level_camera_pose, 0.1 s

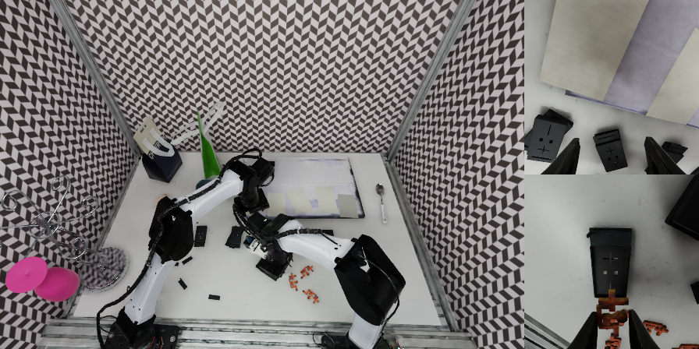R 34 830 303, 2 100 -2, 54 1 84, 25. L -43 813 500, 9 99 9, 93 -11 35, 61. Camera 881, -1 77 64, 100 2 0
R508708326502600498554501584025 L489703375509599509593489535061

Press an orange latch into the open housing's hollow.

R505707328501600500556499583022 L488703379509599510588487546061
